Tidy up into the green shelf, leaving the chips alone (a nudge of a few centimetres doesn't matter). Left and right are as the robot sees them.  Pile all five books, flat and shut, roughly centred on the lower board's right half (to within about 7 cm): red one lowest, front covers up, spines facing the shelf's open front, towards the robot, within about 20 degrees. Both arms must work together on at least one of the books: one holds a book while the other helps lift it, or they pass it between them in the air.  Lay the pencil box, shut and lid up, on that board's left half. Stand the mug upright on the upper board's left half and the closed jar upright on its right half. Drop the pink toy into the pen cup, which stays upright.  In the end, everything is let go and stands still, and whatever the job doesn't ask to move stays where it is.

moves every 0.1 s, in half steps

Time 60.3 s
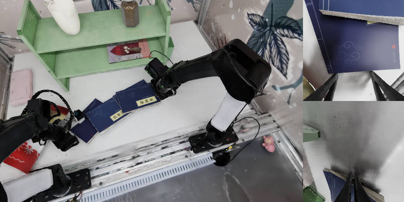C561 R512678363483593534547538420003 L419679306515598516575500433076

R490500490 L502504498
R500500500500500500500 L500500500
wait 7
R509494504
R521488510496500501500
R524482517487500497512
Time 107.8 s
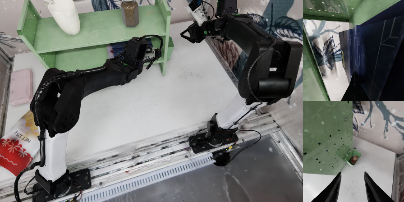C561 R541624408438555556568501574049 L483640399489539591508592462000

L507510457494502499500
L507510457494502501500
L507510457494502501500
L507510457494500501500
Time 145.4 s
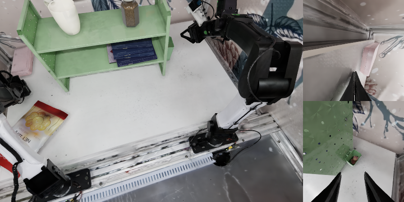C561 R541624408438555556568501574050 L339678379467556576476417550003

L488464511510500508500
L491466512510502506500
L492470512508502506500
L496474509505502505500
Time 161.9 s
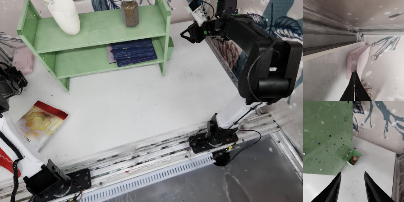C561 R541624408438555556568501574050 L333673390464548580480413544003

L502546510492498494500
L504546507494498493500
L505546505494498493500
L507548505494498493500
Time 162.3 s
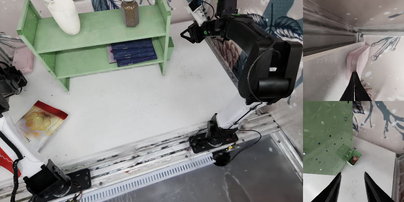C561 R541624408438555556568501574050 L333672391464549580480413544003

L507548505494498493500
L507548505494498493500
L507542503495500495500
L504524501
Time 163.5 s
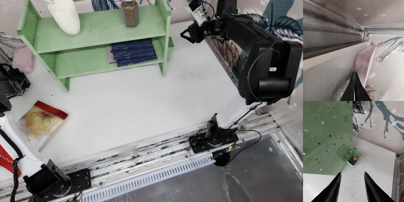C561 R541624408438555556568501574050 L334678391466552579478414547003

L497502507
L497500505
L498498502
L500498500
L500496500
L501492496500498502505
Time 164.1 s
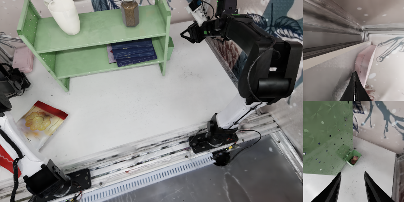C561 R541624408438555556568501574050 L334678391466552578478415547003

L503486493500498502505
L502482491500500502506
L504478489500500502506
L503474487500500502509
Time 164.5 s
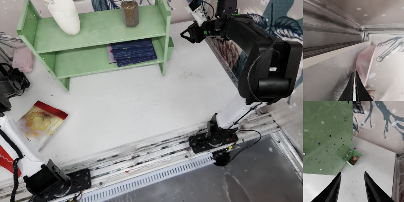C561 R541624408438555556568501574050 L334677391466552578478415547007

L503472487500500502508
L503468487500500502510
L503466487500500502506
L503464487502500502513
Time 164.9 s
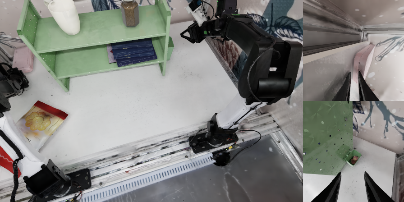C561 R541624408438555556568501574050 L334676390466552578478415547020

L503460487505500503510
L503458487507500503515
L503456487507500505510
L503458487509500504511
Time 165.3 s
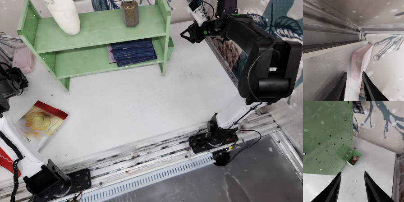C561 R541624408438555556568501574050 L334674389465551579478414546038

L504460489512500506506
L502458491513500505509
L503458493514500507506
L503458493514500507509
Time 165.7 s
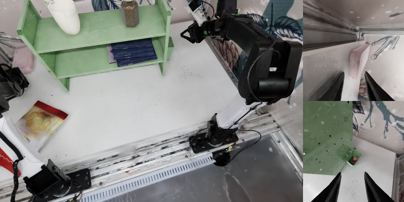C561 R541624408438555556568501574050 L335673389464547581480412542049

L501458494516502507507
L499458494516500507507
L501460496518502506500
L502460500518502508506
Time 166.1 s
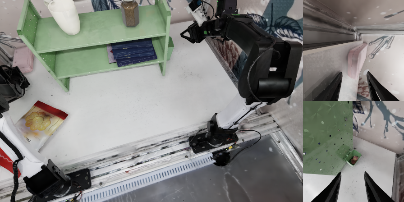C561 R541624408438555556568501574050 L335672389462542583482409538058

L498458502521502510500
L499458504523502509506
L497460505523502511500
L499466504521502510500
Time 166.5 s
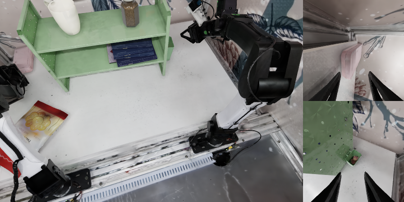C561 R541624408438555556568501574050 L334668390460534585485406530064

L499472504521502510500
L501476504520502508500
L497476507521502510500
L496474511521502510500
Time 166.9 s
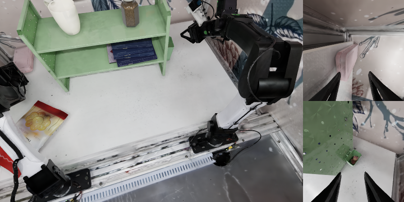C561 R541624408438555556568501574050 L333666391459527587488404523064

L495470513521502510500
L494462520521504510500
L493452524521504512500
L494448526521504512495
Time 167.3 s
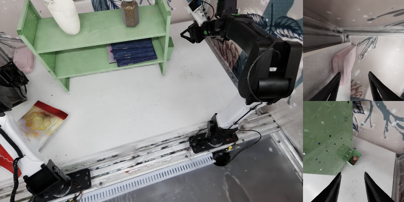C561 R541624408438555556568501574050 L332666393458522588489402519063

L496452526521504512495
L496446528523504513495
L497436533526504515500
L496430536526502517500
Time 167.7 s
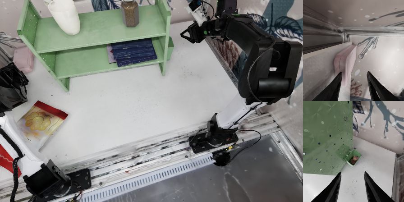C561 R541624408438555556568501574050 L332667393459521589488402517058

L498420537531502520500
L498422535529502518500
L498422529527500519500
L499420525525500519500
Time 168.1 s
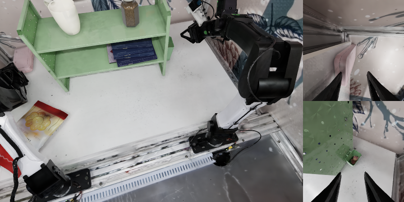C561 R541624408438555556568501574050 L332667393460519590488402516058

L502420518525500519500
L500500500500500500500
hold
L502498500
L502496498
L503494497
L505494495
L505494495
L505494495
L505494495
L505494495
L505492495
L503486497
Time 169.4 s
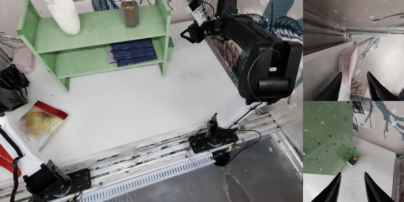C561 R541624408438555556568501574050 L332669392460521589487402517058

L500480500
L498476502505500505500
L498476502505500503500
L498478502
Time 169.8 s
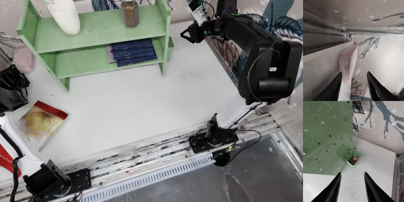C561 R541624408438555556568501574050 L332669392460521589487402517058

L498482502
L500482502
L500486502
L500492500
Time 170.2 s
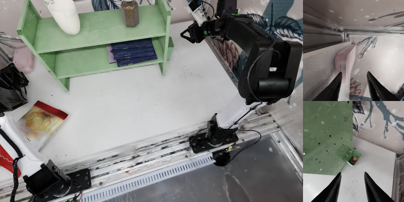C561 R541624408438555556568501574050 L332667392460519590488402515058

hold
hold
L500504500
L500504500
L500504500
L500504500
L500504500
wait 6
L501504496494500499500
L504504491489502498500
L507504486481502498492
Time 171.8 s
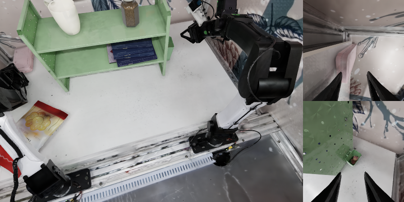C561 R541624408438555556568501574050 L333667391460521589487402518056

L508500482478502501492
L508502482475502499487
L508512480473502498491
L507530478468502493482
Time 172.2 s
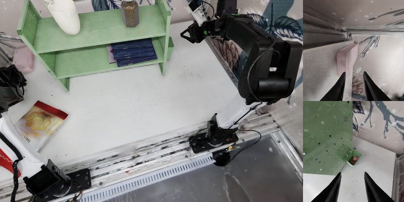C561 R541624408438555556568501574050 L334666390461530587486405526038

L509544475465502490487
L507548476467502489482
L505544478471500490488
L499534488476500493486
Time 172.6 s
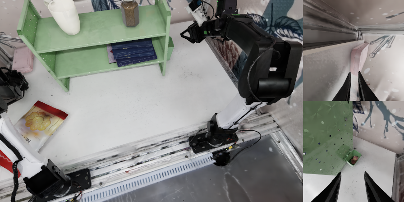C561 R541624408438555556568501574050 L336673386464545582480411540015

L493524495483500496492
L490514502487502499493
L490518502490502500500
L492524502490502500500
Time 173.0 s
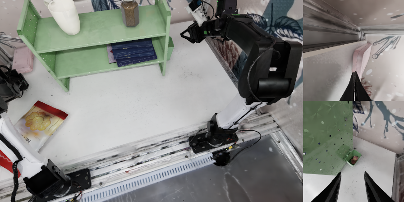C561 R541624408438555556568501574050 L335674387465549580479413544003

L494528501492500500500
L495530503492500500500
L495534505494500499500
L497534505493502497500
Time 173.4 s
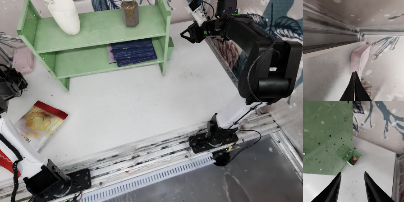C561 R541624408438555556568501574050 L334672387464549580479413544003

L498538502493502497500
L500540500491502498500
L502540498491502498500
L502538498491502498500
